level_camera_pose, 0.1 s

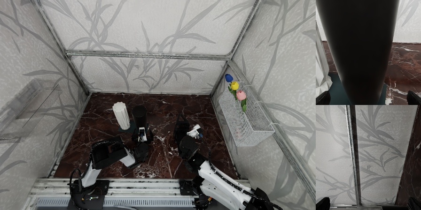R 136 605 382, -4 0 100, -1 100 0, 93. L -83 776 407, -10 4 99, 100 1 10, 92. Camera 865, 2 78 63, 100 -3 0
R534651346496500600499600500093 L479694352490504599600501510092

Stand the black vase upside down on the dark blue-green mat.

L477689349484503599599500516093
